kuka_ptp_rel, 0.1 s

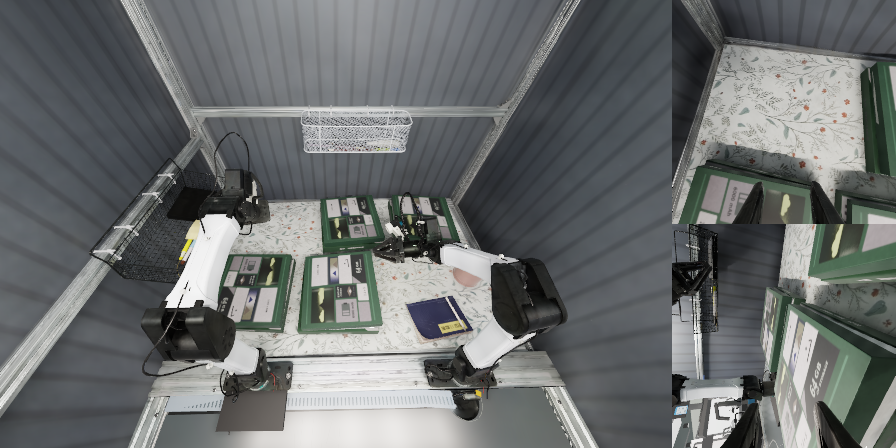R joints 10 101 58 -6 -68 31, 343 -82 157, 6 96 -28, 17 -29 -94, 37. L joints 0 92 96 -54 -6 -7, 427 326 275, 63 11 -77, 16 -99 0, 29. Camera -46 68 798, 63 0 -78, -1 -100 -1

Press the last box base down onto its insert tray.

R: PTP_REL {A1 3.95, A2 0.04, A3 4.57, A4 -6.91, A5 6.85, A6 -4.53}
R: GRIP(36.6)
L: GRIP(29.7)
